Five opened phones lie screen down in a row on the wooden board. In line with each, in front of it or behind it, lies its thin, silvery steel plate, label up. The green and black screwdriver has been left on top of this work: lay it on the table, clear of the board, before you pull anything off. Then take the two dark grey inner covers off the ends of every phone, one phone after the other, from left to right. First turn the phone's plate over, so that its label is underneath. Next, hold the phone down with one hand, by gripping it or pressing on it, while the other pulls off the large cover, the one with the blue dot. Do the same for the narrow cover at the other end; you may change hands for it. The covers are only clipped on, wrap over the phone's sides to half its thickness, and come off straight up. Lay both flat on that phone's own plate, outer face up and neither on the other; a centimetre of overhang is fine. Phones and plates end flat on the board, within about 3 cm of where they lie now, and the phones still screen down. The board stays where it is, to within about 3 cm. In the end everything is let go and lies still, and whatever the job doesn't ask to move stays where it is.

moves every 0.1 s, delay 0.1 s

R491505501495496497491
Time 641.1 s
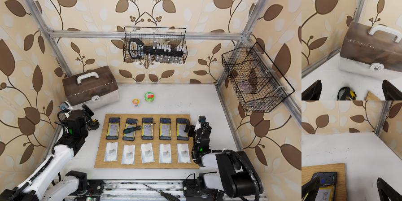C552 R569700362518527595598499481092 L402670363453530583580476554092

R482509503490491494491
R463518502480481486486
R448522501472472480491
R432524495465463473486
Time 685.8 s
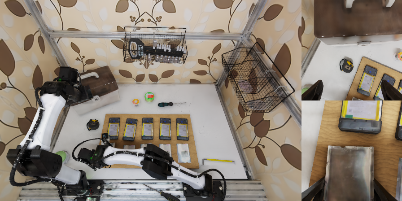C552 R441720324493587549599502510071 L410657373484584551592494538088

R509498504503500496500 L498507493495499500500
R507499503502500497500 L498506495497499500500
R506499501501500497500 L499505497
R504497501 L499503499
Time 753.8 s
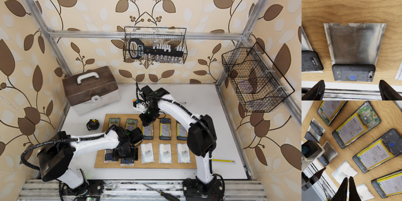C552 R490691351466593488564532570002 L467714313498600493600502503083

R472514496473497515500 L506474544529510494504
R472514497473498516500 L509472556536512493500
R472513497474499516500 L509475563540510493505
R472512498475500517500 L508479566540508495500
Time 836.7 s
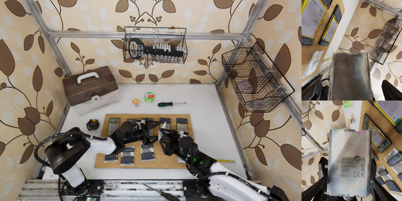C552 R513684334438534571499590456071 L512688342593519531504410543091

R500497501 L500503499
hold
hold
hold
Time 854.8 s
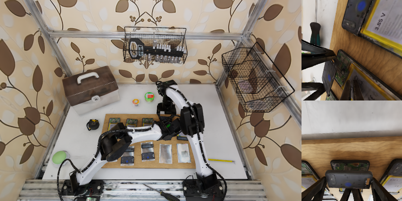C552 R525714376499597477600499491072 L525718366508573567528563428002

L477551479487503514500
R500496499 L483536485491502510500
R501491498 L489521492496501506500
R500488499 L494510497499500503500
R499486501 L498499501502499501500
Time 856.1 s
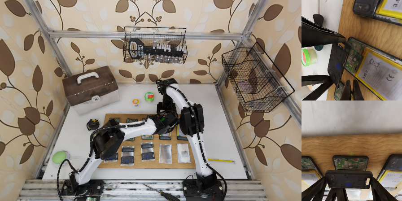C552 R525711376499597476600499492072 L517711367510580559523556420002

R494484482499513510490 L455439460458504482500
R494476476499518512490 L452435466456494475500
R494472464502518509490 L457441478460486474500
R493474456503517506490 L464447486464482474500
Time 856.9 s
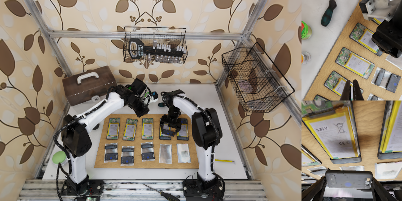C552 R526707345489593466596501472072 L494682367539590518548496412002

R486506453525492495490 L502495488497501498500
R485511458527489496490 L502495489497501498500
R487517468524489498490 L501495489497501499500
R489520476521491500490 L501495490498501499500
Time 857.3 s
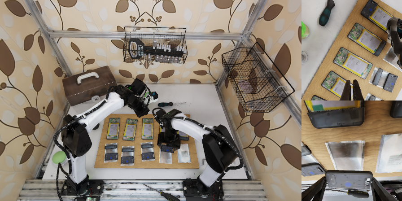C552 R523710322499598480599498487072 L495682366540590516548494413002

R491523491514496502490 L500495491
R494525499509499502490 L500495494
R495516505507501503490 L501495495
R497510505505501502490 L500499497
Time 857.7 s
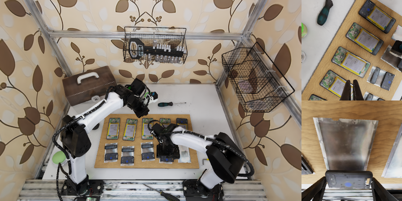C552 R523717314502599487600497495072 L494681364541590515548493412002

R498505505505502501490 L500503498
R498503505505501501490 L499504499
R498502504504501501490 L499504500
R499502504504501501490 L500503500
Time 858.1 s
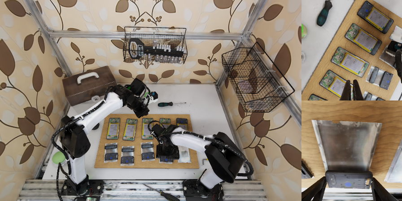C552 R522718315501599488600498494072 L495680364541590515547493412002

R499502504504501500490 L500502500
R499502504504501500490 L500502500
R499501503503501500490 L500502501
R499501502
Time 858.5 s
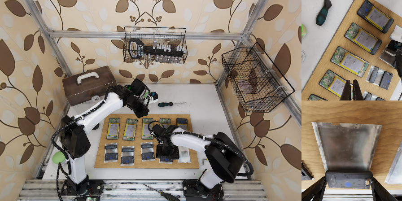C552 R522719315501599490600498494072 L495680363541590515547492412002

hold
hold
hold
hold
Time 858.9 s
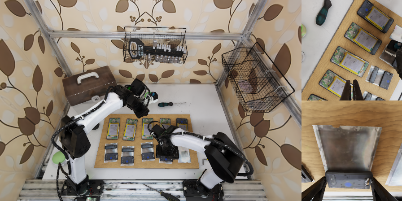C552 R522719316501600491600498493072 L495680363541590514547492412002

hold
hold
R500499500500500501514 L503505499496500499500
R500499500500500501512 L506508497493500498500
R500498500500500501510 L510513493487500497500
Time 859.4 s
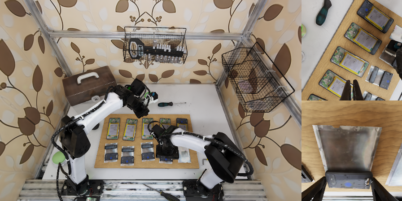C552 R522719316501600491600498493077 L495680363542590514547492412002

R500498500 L514517491483499496500
R499491500 L518520492479498495500
R499484500501500501500 L521521491476498494500
R500476501 L523521491474497493500
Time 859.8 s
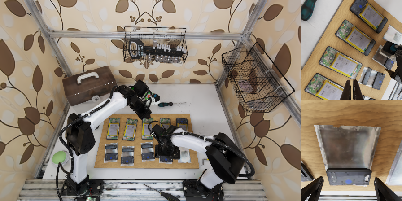C552 R522718316500600492600499493083 L499686361544590501547478415002

R500469504502500499500 L522522491473496493500
R499472517510498499500 L521522491471495493500
R499478528517497499500 L522521493471494493500
R501481540525497498504 L522521494470494492500
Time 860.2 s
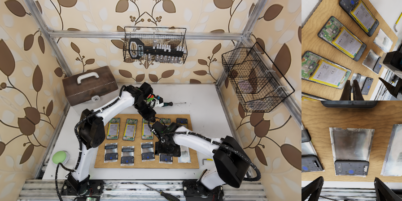C552 R522711318499600497600501493083 L506694359549585481548455425002

R499480551532497499500 L522521493470494492500
R497483559535498498505 L521521493471494493500
R497487562535500498500 L521520494472494493500
R498495559532502497500 L521519495473494493500
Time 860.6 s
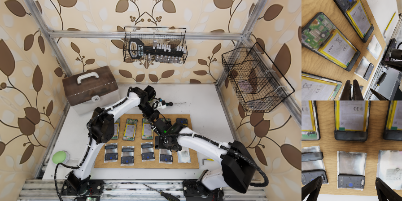C552 R522706330500597524600502495087 L513702359556575464548435441002

R499499556531504497500 L520519495474495493500
R500507545525504496500 L517518496478496494500
R501515536519505496500 L514517496481496495500
R501515523511503497500 L508511496486497497500
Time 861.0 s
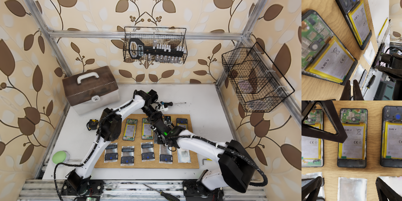C552 R522708341503588547600501493088 L520710359562563453547422458002

R500511514507501498500 L505506498491498498500
R499503510505501499500 L504502500495499498500
R499501509504501499500 L502500500496500498500
R500501508503500499500 L501502499496500498500
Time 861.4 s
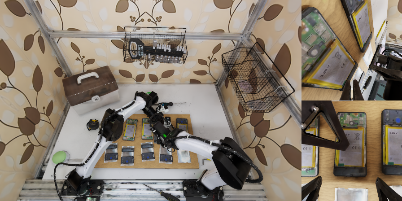C552 R522711344505586551600499492088 L521712358564559451546420463002

R499502507 L500504498496500499500
R500502506 L499505497495500499500
R500502506 L499505497495500500500
R501502505 L499505497496500500500
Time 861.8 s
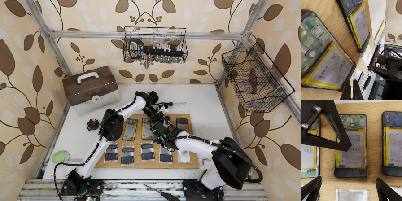C552 R522711345505585552600500492088 L522711358564558450546419464002

R501502504 L499503498
R501501502
L499498501
L499498501
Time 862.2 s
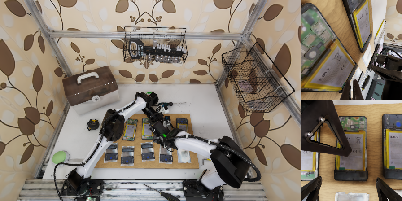C552 R522711346505584553600499492088 L521713358564557448546418466002

hold
hold
L500499502
hold
hold
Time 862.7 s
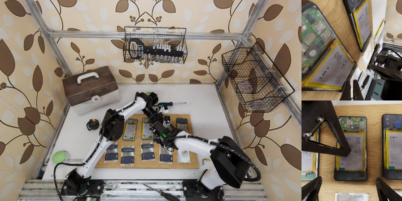C552 R522711346505584553600499492088 L521713358564557448546418467002

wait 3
R499502503500500501500 L501502501501500499500
R499504506501500502500 L503504502
R499511507 L504509502502500499500
R498516505 L506513501502499498500
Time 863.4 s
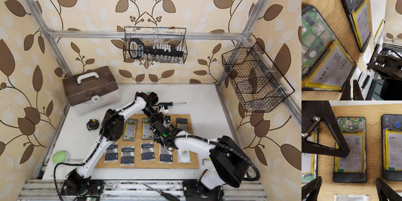C552 R523712347506584554600499491088 L521712358565557449545418466002

R497516503 L506518499
R496514502 L505521496500499501500
R495509502501498502500 L505512496500499501500
R494507503 L504507497500499501500
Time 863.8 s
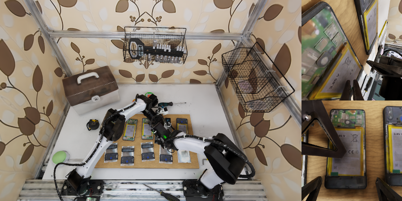C552 R524718347507584553600498491088 L522717358565557449545418466002

R495506502 L501511496499499503500
R496507500500499501500 L499513496499499504500
R497505500 L495523496500500508500
R497504499 L490534495501500512500
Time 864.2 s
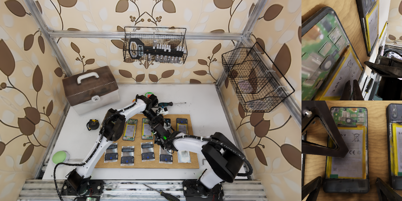C552 R524720347506584554600498491088 L522718359566557450545418466002

R498504498 L485545495501500516500
R499504497 L480557495502500520500
R499504497 L481555494502500520500
R499504497 L481555494502500520500
R499504497 L481554494502500519500
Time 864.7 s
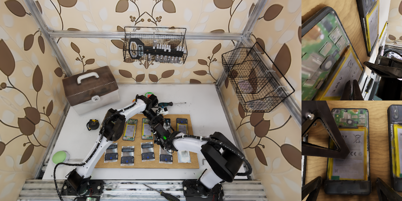C552 R523720348506584555600499491088 L522718359566556450545417466002

R499504496 L481554494502500519500
R500504496 L481554494502500519505
R500504496 L481554494502500520505
R501504496 L481554494502500520505
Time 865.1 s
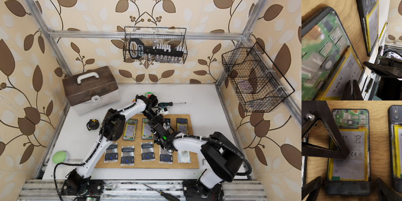C552 R523720348506583555600499491088 L522718359566556450545417467002

R501503496 L481554494502500520500
R500498496 L481554494502500520505
R500493496 L481554494502500520500
R500494496 L481554494502500520500
R499495497 L481554494502500520505
R499495498 L481554494502500520500
R499495498 L481554494502500520500
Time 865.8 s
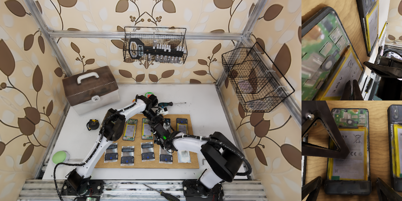C552 R523720348506584554600499491088 L522718359566556450545417467002

R498495498 L481554494502500520500
R498495498 L481554494502500520500
R499495498 L481554494502500520505
R498495498 L481554494502500520505
R498496499 L481554494502500520505
R498496500 L481554494502500520505
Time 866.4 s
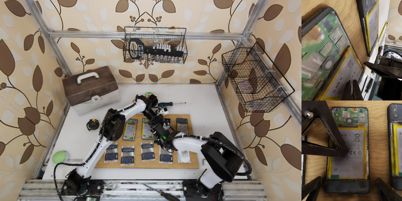C552 R523720347507584553600498491088 L522718359566556450545417467002

R498496501 L481554494502500520500
R498496502 L481554494502500520505
R497496503 L481554494502500520500
R498497503 L481554494502500520500
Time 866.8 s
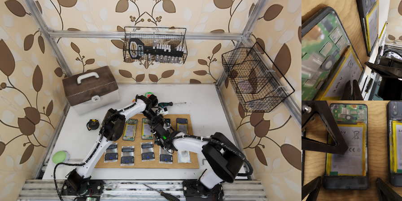C552 R524720346507585552600497491088 L522718359566556450545417467002

R497497504 L481554494502500520500
R497497504 L481554494502500520500
R498497504 L481554494502500520500
R498497504 L481554494502500520500
R498497504 L481554494502500520500
R498497503 L481554494502500520500
R498497503 L481554494502500520500
R498497503 L481554494502500520500
R499498502 L481554494502500520500
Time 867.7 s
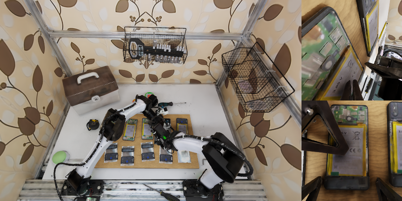C552 R523719346506585552600498491088 L522718359566556450545417467002

R499499502 L481554494502500520500
L481554494502500520500
L481554494502500520500
R501500500500500500460 L481554494502500520500
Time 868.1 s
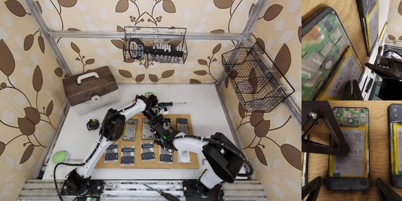C552 R523719347506585553600499491088 L522718359566556450545417467002

R501500500500500500460 L481554494502500520500
R501500500500500500460 L481554494502500520500
R501501500500500500460 L481554494502500520500
R501501500500500500460 L481554494502500520500
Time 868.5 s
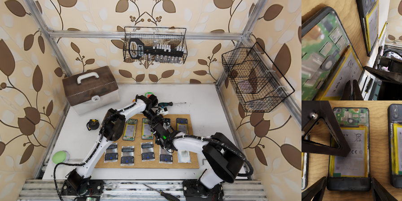C552 R523719347505584553600499491072 L522718359566556450545417467002

R501500499503500499490 L481554494502500520500
R501499499506500499490 L481554494502500520500
R501499500509500499490 L481554494502500520500
R501498500511500499490 L481554494502500520500
R501497500511500499490 L481554494502500520500
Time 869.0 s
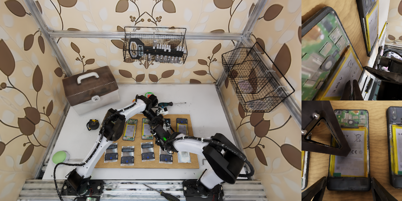C552 R523719347506582557600499492072 L522718359566556450545417467002

R501497500511501499490 L481554494502500520500
R501495501508501499490 L481554494502500520500
R501494501505501499490 L481554494502500520500
R501491501503501500490 L481554494502500520500
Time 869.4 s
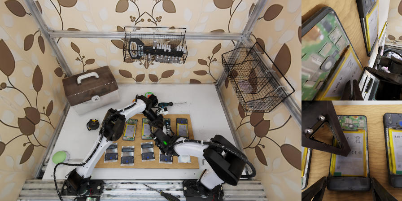C552 R523718347506577564600498492072 L522718359566556450545417467002

R501489501 L481554494502500520500
R502490500 L481554494502500520500
R502492499 L481554494502500520500
R503495498 L481554494502500520500
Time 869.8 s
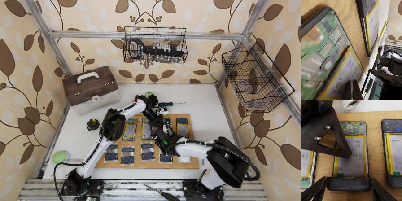C552 R522714347505575566600501492072 L522718359566556450545417467002

R503498498 L481554494502500520500
R503501498 L481554494502500520500
R503501498 L481554494502500520500
R502500499 L481554494502500520500
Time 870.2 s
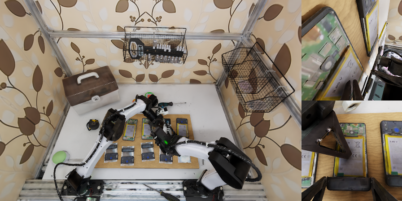C552 R523714347505575566600500492072 L522718359566556450545417467002

R502500499 L481554494502500520500
R502500499 L481554494502500520500
L481554494502500520500
L481554494502500520500
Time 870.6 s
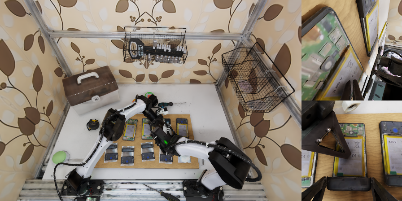C552 R523713347506575566600499492072 L522718359566556450545417467002

L481554494502500520500
L481554494502500520500
L481554494502500520500
L481554494502500520500
R499494500 L487538495501500515500
R499488501 L493523495500500509500
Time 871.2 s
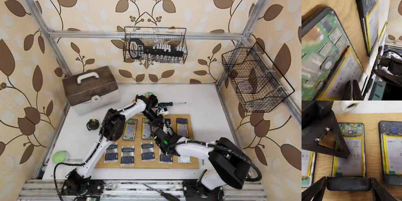C552 R523713347507575565600498492072 L522718359566556450545417467002

R501486495498501500490 L498510495500500505500
R505487488496501500490 L503498496499500501500
R507495472492501500490 L501494497
R508502460488501500490 L498489499
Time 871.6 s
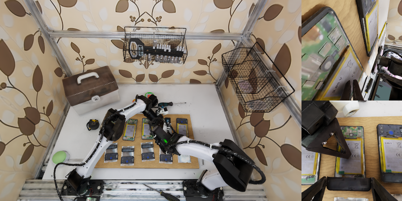C552 R523709346507576565600499491072 L522718358566556450545417467002

R503515456486501502490 L496479500499500502514
R501526456485501503490 L495472499498499501514
R502532469489501502490 L502470499497497499540
R503533481493501500490 L507470500495495496538
